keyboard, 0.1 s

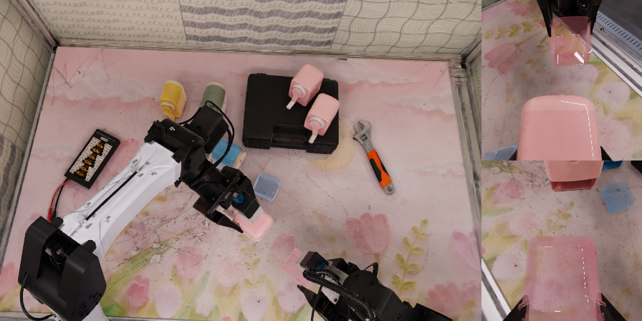R 137 764 50, -53 73 42, 62 0 78, 54. L 12 737 164, 65 63 -43, -60 7 -79, 54. Camera 911, 0 94 35, 100 0 0

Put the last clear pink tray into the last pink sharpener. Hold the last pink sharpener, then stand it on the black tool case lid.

R> x41 L> x41
